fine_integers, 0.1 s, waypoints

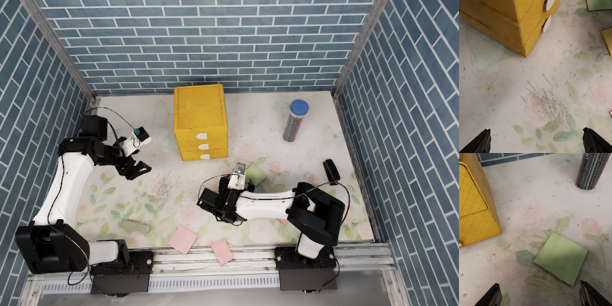R 254 -93 103, 83 -24 -50, -29 -96 -3, 69. L 289 232 201, 31 -47 -83, -82 -57 2, 84. Camera -144 -44 986, 50 -2 -87, -3 -100 0
25446,-9320,10304,25889,-4101,15016,6898,28927,23153,20148,24391,-12711,7383,8387

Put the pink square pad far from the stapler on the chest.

20625,-18447,8748,24954,-6405,13269,9318,28957,23300,20119,24529,-12584,7369,8317
